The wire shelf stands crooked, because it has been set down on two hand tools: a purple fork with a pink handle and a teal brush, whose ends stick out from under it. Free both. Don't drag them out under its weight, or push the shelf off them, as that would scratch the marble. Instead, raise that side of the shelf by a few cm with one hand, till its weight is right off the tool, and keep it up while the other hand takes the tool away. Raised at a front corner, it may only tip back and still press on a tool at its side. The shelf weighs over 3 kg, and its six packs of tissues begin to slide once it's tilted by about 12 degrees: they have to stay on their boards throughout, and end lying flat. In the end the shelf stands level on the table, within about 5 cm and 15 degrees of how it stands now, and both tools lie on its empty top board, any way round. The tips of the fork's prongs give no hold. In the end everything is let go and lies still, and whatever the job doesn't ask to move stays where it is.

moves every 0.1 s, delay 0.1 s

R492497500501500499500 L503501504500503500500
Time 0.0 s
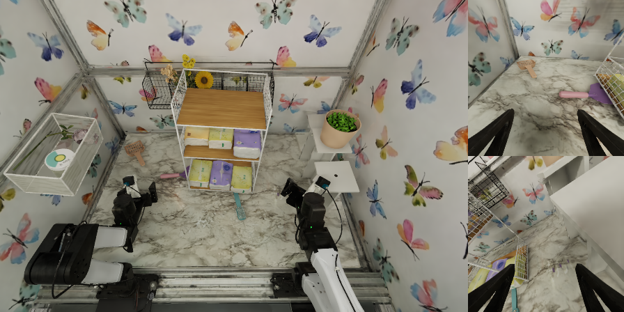C551 R564675357509532594586545477090 L404697369489528595599498512090

R485493501502500498500 L507501508499506501500
R473487501503500497463 L512502515499510501462
R469481502505501496463 L518498522500515502462
R471475503506504496479 L519497525501516502480
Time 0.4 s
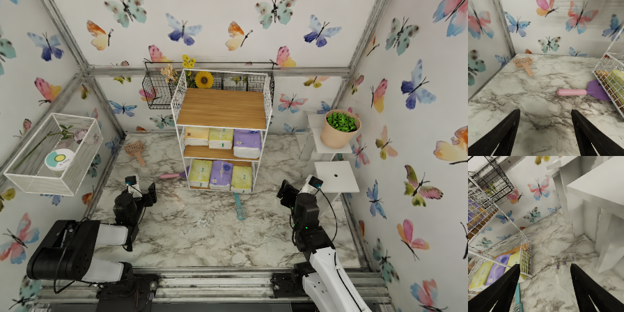C551 R557676357505533594588543481064 L406699371493530595600498508063

R473467504509506496500 L520497524501517503500
R474463505510507496500 L521498523501518503500
R472462504511507496500 L521497522501519503500
R484467504510508498500 L516497517501515502500
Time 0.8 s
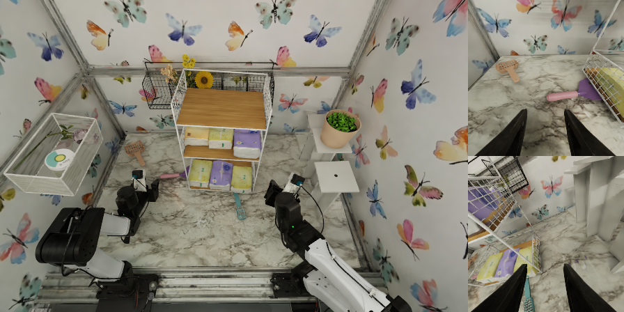C551 R541672357503531595592535486053 L412700379509531594600499491052

R483467504510508499500 L516499515500516502500
R480465504511507499500 L518501514499517502500
R469463504511505499500 L519503517499519503500
R477468503509505500500 L516502513499515502500
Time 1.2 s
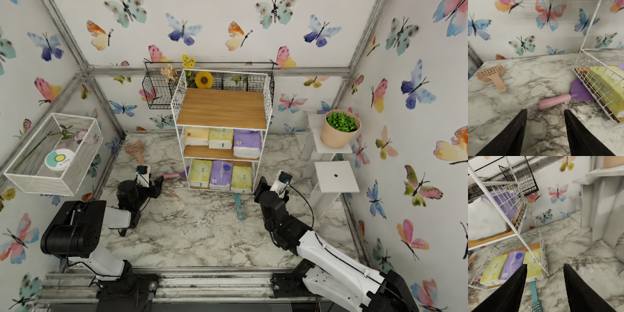C551 R534667358506526596594532486053 L416700383520532593598500479052

R479468504509505499500 L516503511499515502500
R477467504509505498500 L516503511499516502500
R467465504509503497500 L517503514499518503500
R475470503507503498500 L514502511499515502500
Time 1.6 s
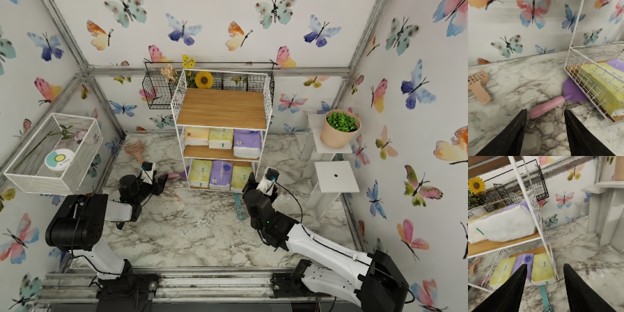C551 R522661359506519598595529488053 L421701388534534588593501464052

R477469503508504498500 L514503508499516502500
R475468502508504498500 L515505507499517502500
R466467503508502496500 L516506509498519502500
R474472502506502497500 L513504507499515502500
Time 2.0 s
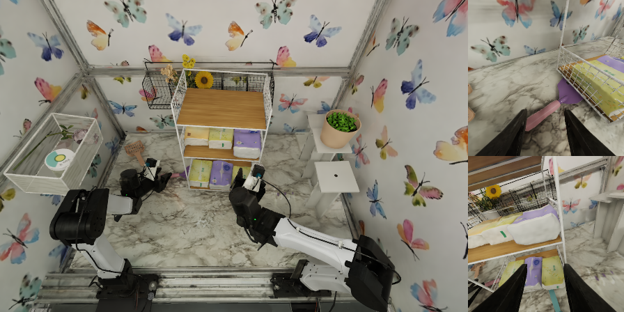C551 R512655360506514599596526490053 L425702391545536582587502451052

R476472502506503497500 L513504505499516502500
R473470502507503497500 L513505504498517502500
R464468503507502496500 L514506506498519502500
R473474502506502497500 L511505503499515501500
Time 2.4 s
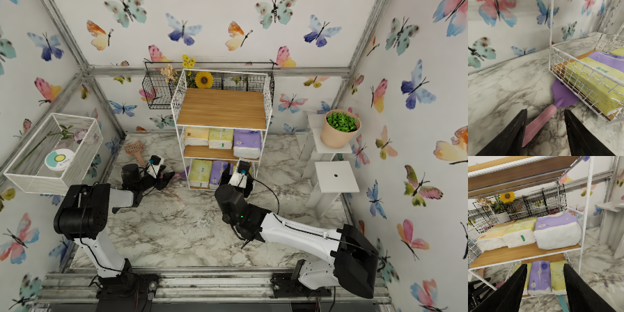C551 R501649361507509599597523492053 L428703394555538574580503440052

R474474501506502497500 L511506501498516501500
R473472501506502496500 L511508500497517501500
R464468502506501496500 L511506503498519501500
R472475501505501497500 L509505501498515501500
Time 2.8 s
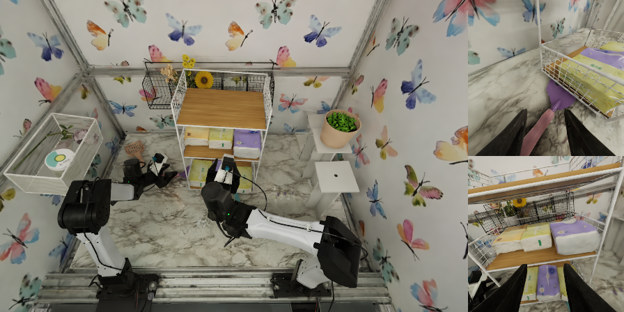C551 R491643362506504600598519493053 L431704396564540566571503429052

R472476502505501496500 L509506497498516501500
R470477503505501495500 L509508496497517500500
R461473504506500495500 L509507499497519500500
R470479502504500496500 L507506498497515500500
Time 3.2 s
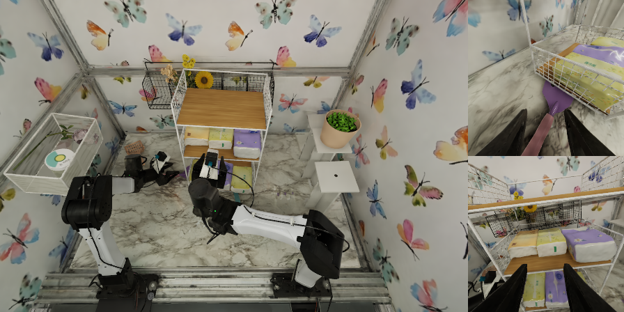C551 R481637363506499600599515494053 L433705397571542556560504420052

R471480503504500496500 L507507495497516500500
R469479505505501496500 L506507493497517500500
R462478507505500496500 L506507495497519499500
R468484504504500495500 L505506493496516499500
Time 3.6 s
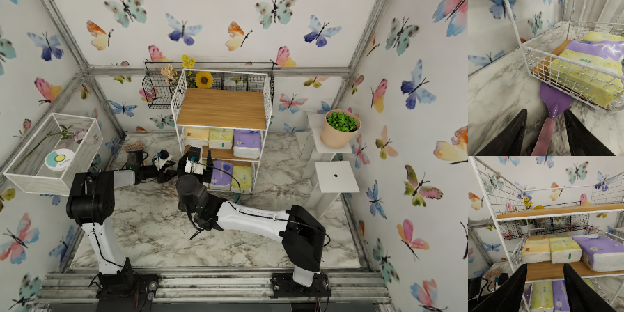C551 R473633365506495600599512495053 L435706398576544547551504414052

R473486503503500495500 L504506490496515498500
R477485502504500496500 L504506489495515498500
R477485503504499497500 L503506491496514498500
R478489502503499497500 L502505491496513497500
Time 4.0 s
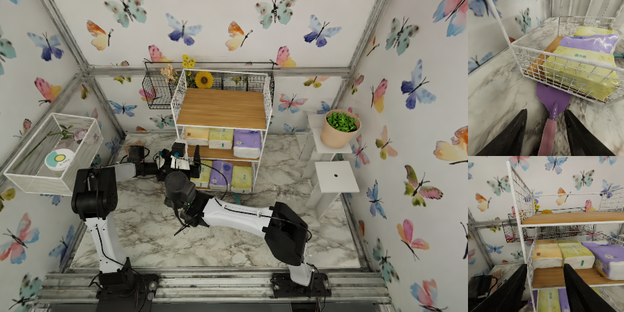C551 R464629367506491599600508495053 L435708399581547535538504407052

R480491501502499497500 L503504489496511497500
R483492500502499497500 L502502490496509496500
R486494500502499498500 L502501491496507496500
R487495500 L502501492496510496500
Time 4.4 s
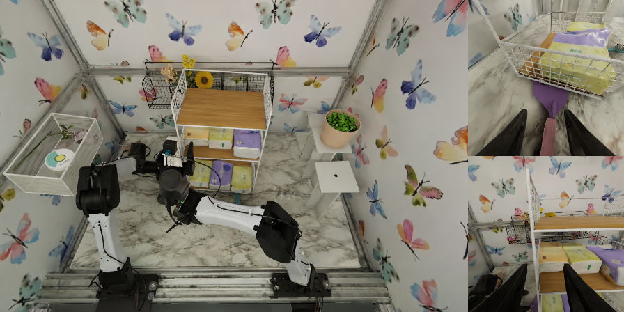C551 R460628368506490599600506495053 L436709398583549528530503405052

R486495500501498498500 L501502493496512496500
R486494500501498498500 L501502493496514496500
R487495499501498498500 L501502489495512496500
R488497499501498498500 L501502486494511496500
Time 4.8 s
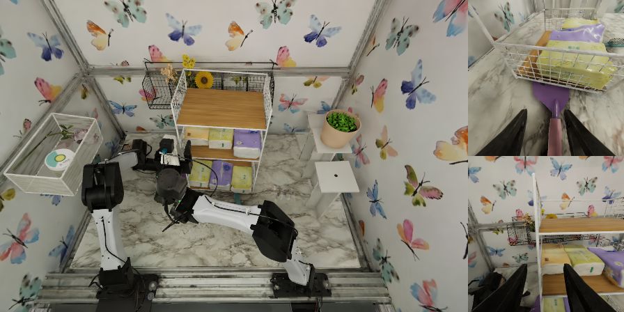C551 R458626369506488599600507494053 L435710400584551519520504402052

R489500498500498497500 L502501486494510495500
R490500498500498498500 L502499488494508495500
R491499498 L501499488494505495500
R492499498 L501498488494502494500
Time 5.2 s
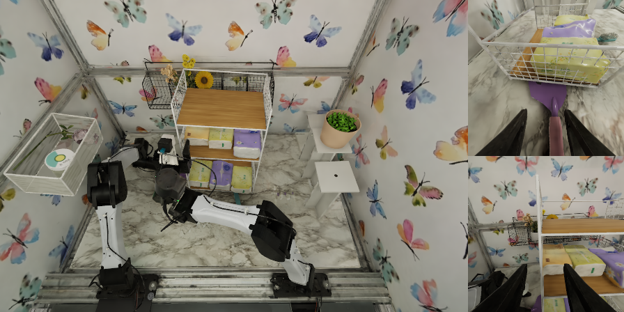C551 R457626369506488599600506494053 L435711399585552511511503401052

R492500498500498498500 L501498491495501494500
R492501499500498498500 L501497494496500494500
R494501499 L501497494496500494500
R496501500 L501498496497500495500
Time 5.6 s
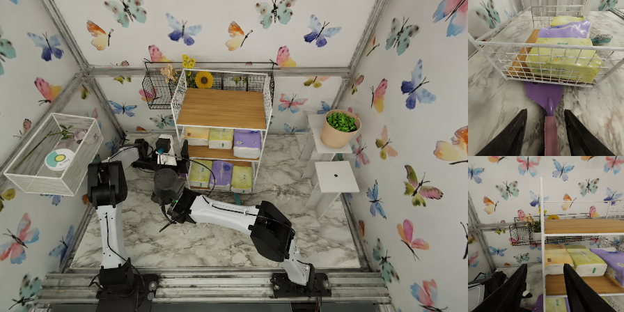C551 R456626368505488599600505496053 L435710398586550510511501401052

L501499497498500496500
hold
hold
hold
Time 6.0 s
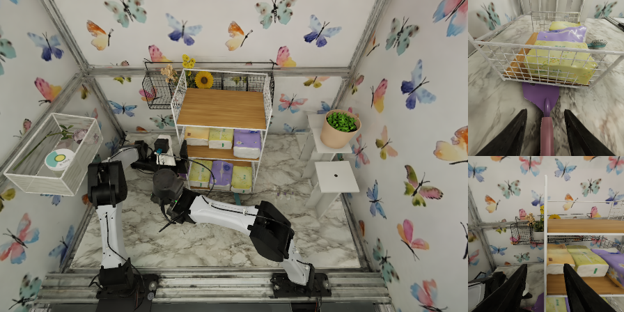C551 R455626368504488599600504496053 L436710397588547509511498401052

hold
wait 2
R501499506
R501500511
R501500524
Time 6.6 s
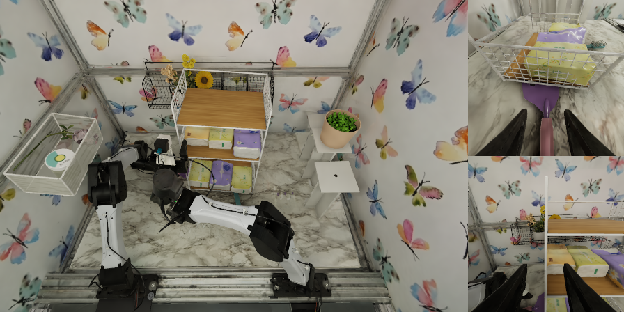C551 R455626368503488599600504497053 L436710397588547509511498401052

R502502534
R504503540 L499501501
R504504538
R501504524 L497505500
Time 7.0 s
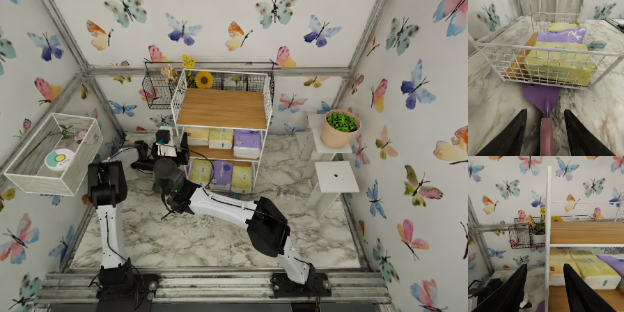C551 R455625379505488599600504496053 L436710397588547509511498401052

R499504513 L495509499
R500504506500499500460 L491515498
R501503504500500501460 L489520497499499501500
R502500503500500502466 L490522496
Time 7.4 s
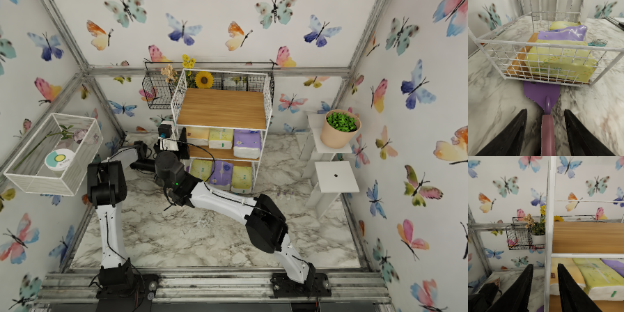C551 R455626381503488599600503497015 L434712397588547510511499401052

R502499503501501502486 L491521495
R500493500502500503500 L494520494
R501487499502500504500 L495520493
R501480498503500506500 L496518493
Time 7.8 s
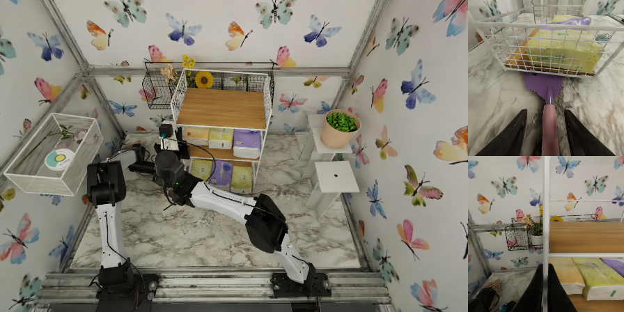C551 R455626382505488599600504496004 L431716397588547511512500401052

R502474496505499508497 L496516494
R503470495505499509497 L497513494
R504466494506498510497 L498511494
R505465493506498510497 L499509495
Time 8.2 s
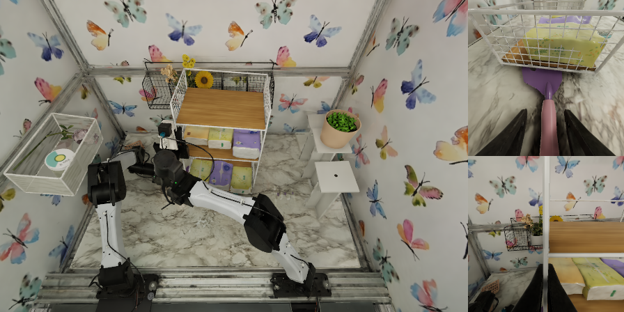C551 R455625382507489599600504494004 L430718397588547510512500401052

R506465492507498510497 L499508495
R508465492507498511497 L499508495
R510465492507497512497 L499508495
R512465491507497512497 L499508495
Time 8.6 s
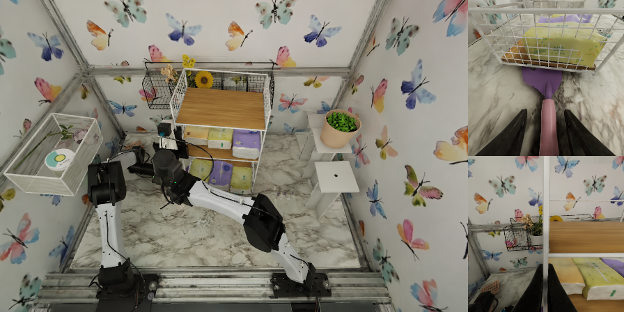C551 R455625382507489599600504494004 L430718397588547510512500401052

R515465491507497513497 L499507495
R517465490507497513497 L500504497
R519465491507497514497 L499502499
R522465491506498514497
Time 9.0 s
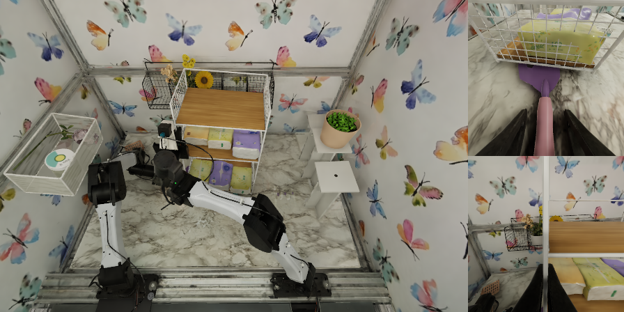C551 R455626382506488599600505495004 L430720395588547509512498401052

R524465491506499515497
R526465491506499515497 L500500500500500501460
R528465491506500516497 L500500500500500501460
R529465491506501516497 L500500500500500500466
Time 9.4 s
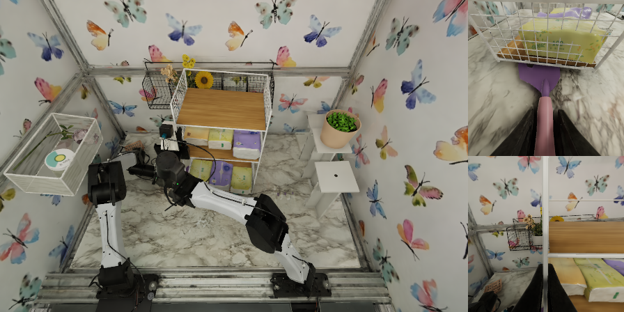C551 R455625381502487599600505498004 L430720395588547509512498401021

R530465491505502517497 L500500500500500500480
R531465492505502517497 L500500500500500500480
R531465492505503518497 L500500500500500500480
R530465492505503518497
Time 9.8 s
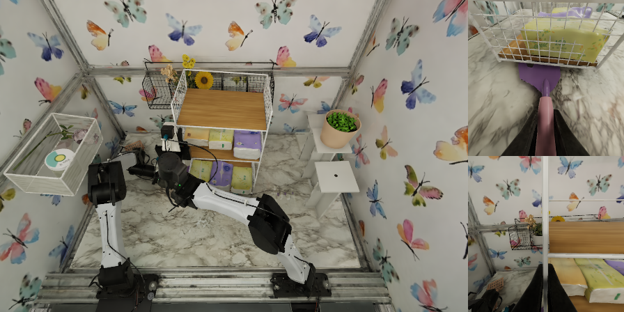C551 R456625380500487599600505500004 L430720395588547509512498401021

R530465493505504517497
R530465494505504518497
R530465494505504518497
R530465494505504518497
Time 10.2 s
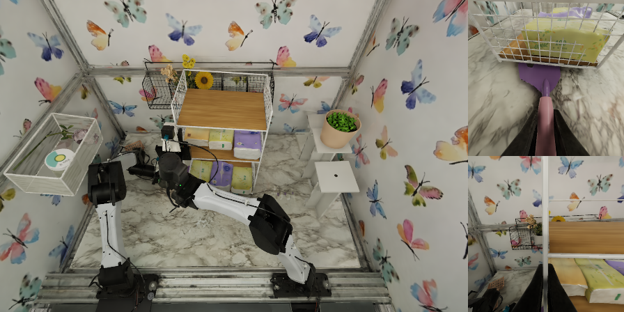C551 R456625380500487599600505501004 L430720395588547509512498401021

R529465494505504517497
R528466495505505517497
R526466496505505517497
R525467497505505516497
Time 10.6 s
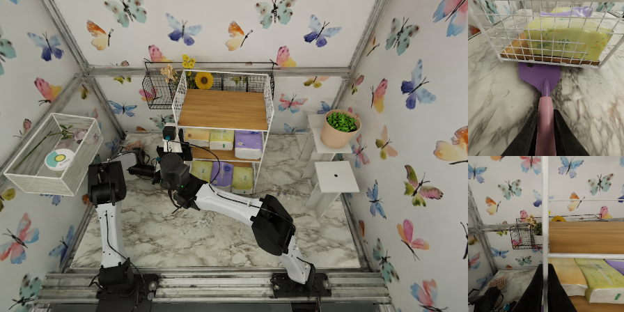C551 R457625379499488599600506502004 L430720395588547509512498401021

R524468497505505516497
R521470497505504515497
R516473498505502513497
R509477498505500511497
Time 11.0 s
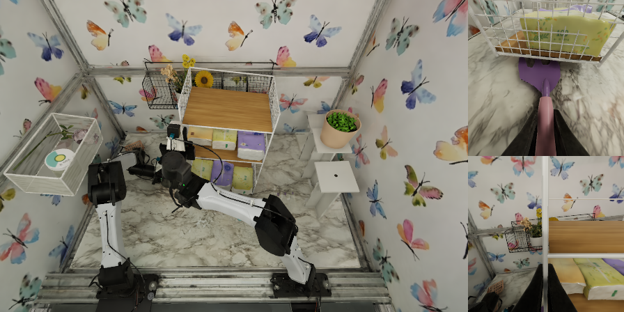C551 R462622379506488599599512496004 L430720395588547509512498401021

R502482497505498508497
R496486497505497507497
R494487497505496506497
R494487497505496506497
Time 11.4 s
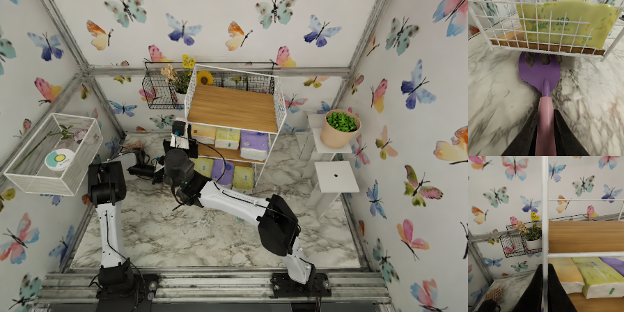C551 R464620380508488599599514493004 L430720395588547509512498401021

R494487497505496506497
R495488497505496506497
R495488497505496506497
R495488497505496506497
R496488497505497506497
R496488497505497506497
R496488497505497506497
R496488497505497506497
R496488498505497506497
R497488498505497506497
R498488498505497506497
R498489498505497506497
R497489498504497505497
R498489498504497505497
R498489498504497505497
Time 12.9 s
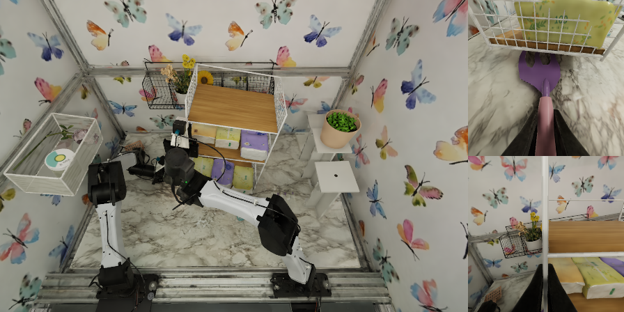C551 R465620380509487599599515493004 L430720395588547509512498401021

R498490497504497505497
R498489497504497506497
R498489497504497505497
R499489497504498506497
R499490497504498506497
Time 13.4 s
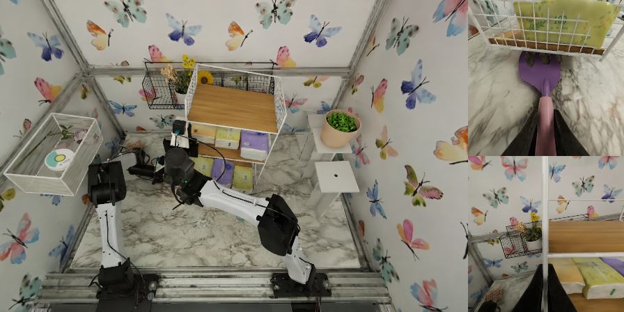C551 R464620380508487599599515494004 L430720395588547509512498401021

R500489497504498506497
R501489497504499506497
R502489497504499506497
R502489497504499506497
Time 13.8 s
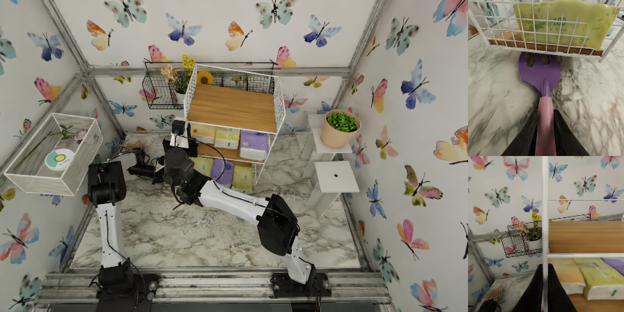C551 R464620380507487599599514495004 L430720395588547509512498401021

R503489497504500506497
R503488497504500506497
R503489497504500506497 L500499499500499500490
R503489497504500506497 L500499499500498500490
R503489497504500506497 L500498496500494500490
R503488497504500506497 L500497493499491502490
R503488497504500506497 L500497489499487503490
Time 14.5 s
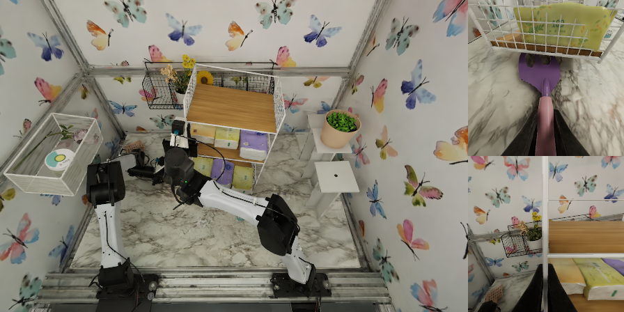C551 R463620380507487599599514495004 L431720393588545513515498401021

R503488497504500507497 L499497492500484503490
R503489497504500507497 L498497493501480503490
R503489497504500506497 L498497495502478503490
R503488497504500507497 L496497496502475503490
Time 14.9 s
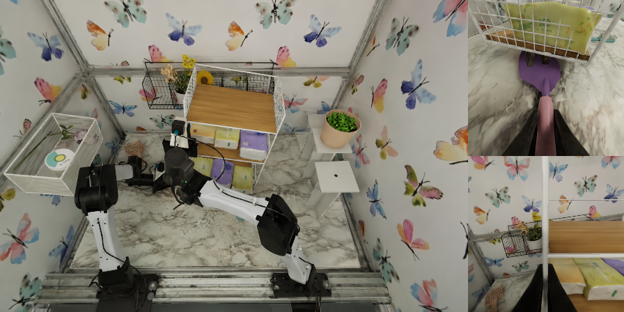C551 R463620380507487599599514495004 L431720385585546525531496405021

R503489497504500507497 L494496497502473503490
R503489497504500507497 L489496497502471503490
R503489497504500507497 L488495497502470503490
R504489497504500507497 L485494498502469502490
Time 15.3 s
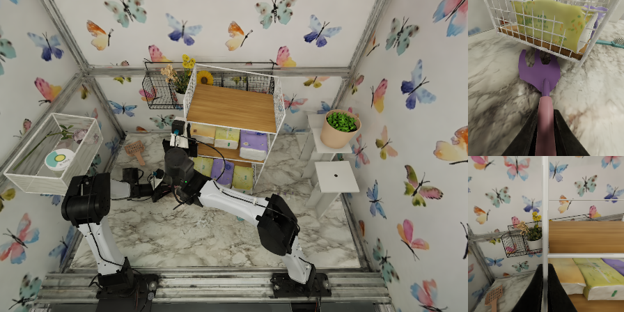C551 R463620380507487599599514495004 L430720378576547545552496415021

R504489497504500507497 L483494498502468502490
R503489497504500507497 L479493499501467502490
R503489497504500507497 L477493498501466501490
R502490498504500506497 L475485498501466501490
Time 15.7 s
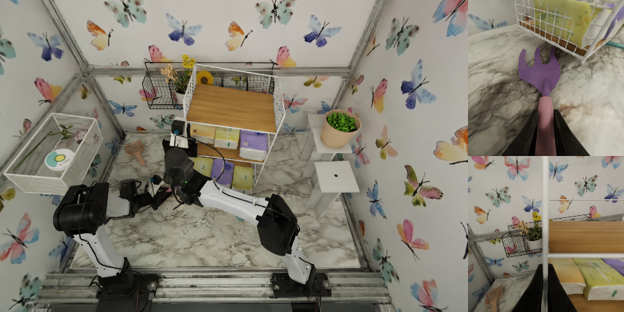C551 R463620380506487599599514495004 L427720374562548561571498430021

R500492498504501506497 L474477498502467500490
R498494499504501505497 L476464499503470500490
R497495500504501504497 L478451503506475500490
R498495499504502505497 L484445506509480499490
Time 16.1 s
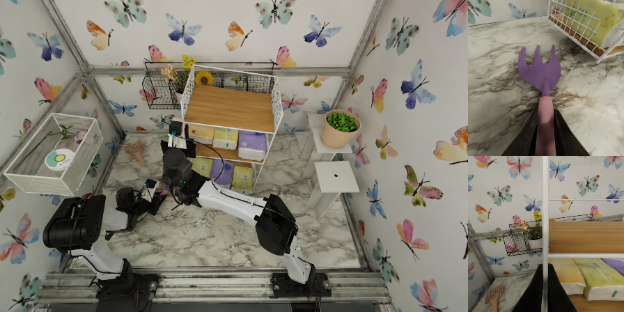C551 R461622380505487599599511496004 L420715368538552576590498457021

R499494500504502505497 L488444505508485499490
R500494501504503506497 L493449500506488498490
R501493501504503506497 L495449498504490498490
R504491500504503507497 L497458501504493498490
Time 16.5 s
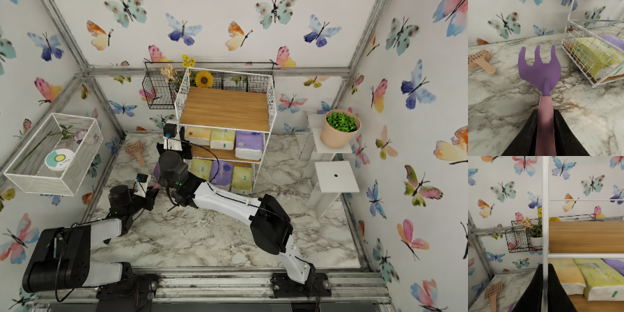C551 R457624381504487599600508497004 L416701367527548583595500470021

R505492500503503507497 L498454505505495499490
R504492500503503507497 L498450506506496499490
R503494500503504506497 L500440507508497499490
R502495501503504505497 L500431508510498499490
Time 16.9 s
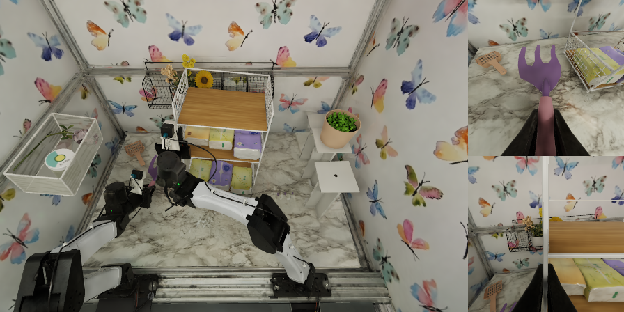C551 R456624381504487599600507497004 L415692367522549584597499475021

R502496501502504505497 L501431507509499498490
R502496501502504505497 L502435506508500498490
R503497501502503505497 L502436504508500498490
R503498501501503504497 L502435503508500499490
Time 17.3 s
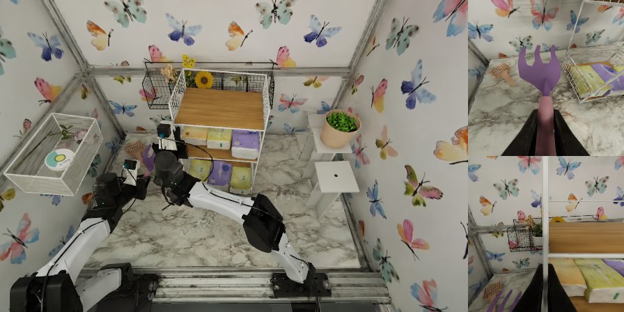C551 R453625382504487599600505496004 L414677368521546586597499476021

R502499501501503504497 L502433503509500499490
R501500502500503503497 L502430502510500499490
R500501502500503503497 L501431502510500499490
R500502502500503502497 L501431501510500499490
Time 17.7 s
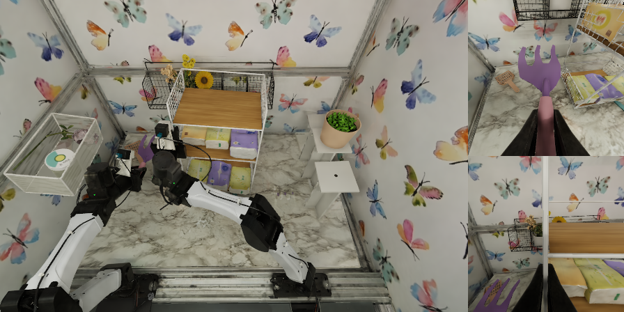C551 R452626383504487599600504496004 L414663369521544587597499477021

R500502502500503502497 L501430500510500499490
R500503502499503502497 L502430500510501498490
R500504503499503501497 L502433500510501498490
R501505503499503501497 L502435500509501498490
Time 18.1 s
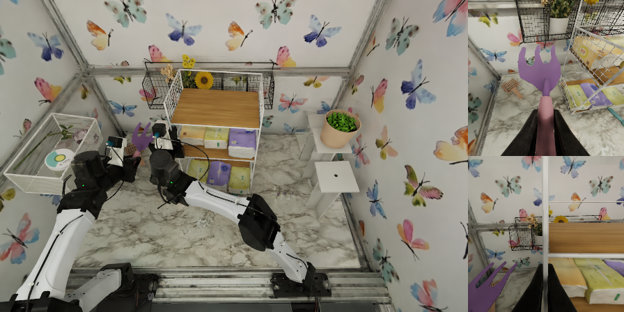C551 R450626384504488599600502496004 L414646370521540589597500477021

R502507503499503500497 L502436500508501498490
R502508503498503499497 L502435499509501498490
R502511504498503498497 L502434498509501498490
R503513505497504497497 L502435497509501498490
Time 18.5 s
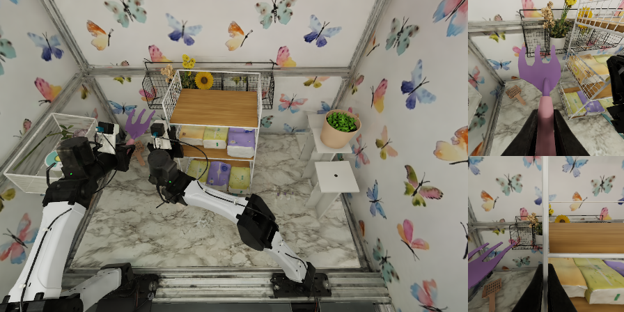C551 R449627384503488599600501497004 L414632371520538590598500478021

R503514505497504496497 L502435498509501498490
R504514505497504497497 L502436497509501498490
R505515505497504497497 L502436496509501498490
R505516505497504496497 L502439495508501498490
